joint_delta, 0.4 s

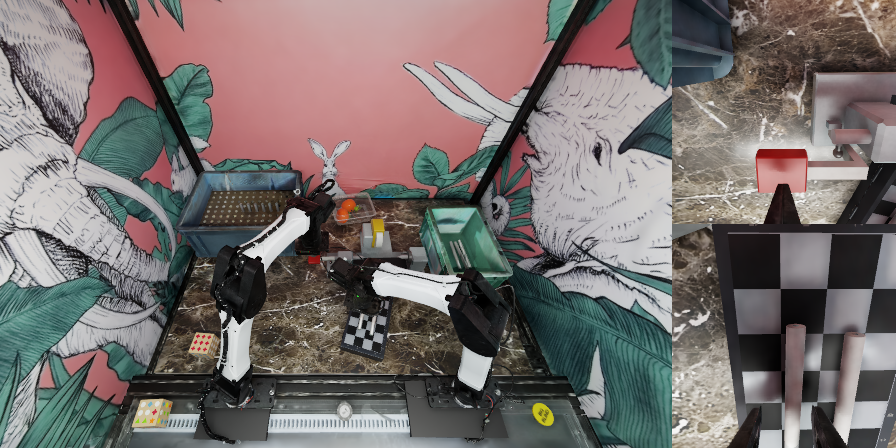R joints 54 106 74 -56 8 70, 220 -40 64, 13 -5 -99, -29 -96 1, 34. L joints -27 117 105 -71 -5 -29, 375 114 131, 14 0 -99, 2 -100 0, 0. Camera -120 43 879, 64 0 -77, 0 -100 0

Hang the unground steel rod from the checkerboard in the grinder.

R500508477527498497501
